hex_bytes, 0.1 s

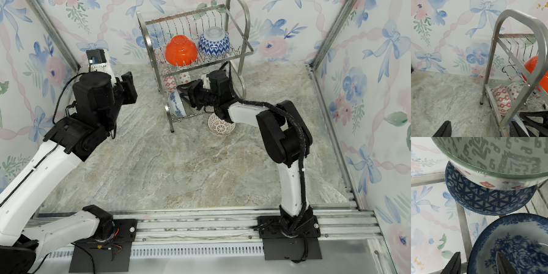R -88 692 579, -85 28 45, 21 96 -21, 34. L -234 488 458, -3 27 96, 99 -12 7, 53. Camera 836, 1 88 48, 100 -1 0

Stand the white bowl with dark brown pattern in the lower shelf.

7FD80480180C7FA801A308008008008008008006B8
